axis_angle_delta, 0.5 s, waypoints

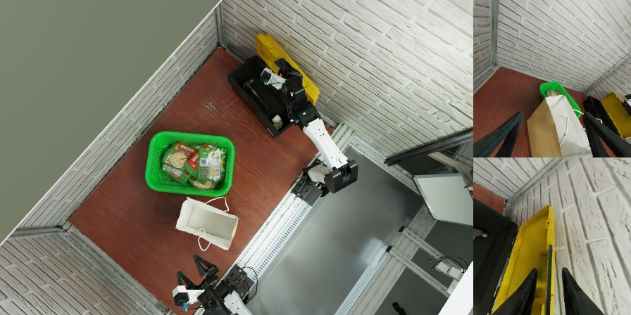R 368 -516 328, 69 -64 -34, -8 -53 84, 34. L 185 258 393, 95 -23 -21, -11 -87 47, 88. Camera 171 26 1443, 11 -14 -98, -78 -62 0

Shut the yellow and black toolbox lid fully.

right position: 0.8 -0.1 0.2; rotation: -0.27 -0.05 0.96 1.5; gripper: 1.1
left position: 0.0 0.0 0.0
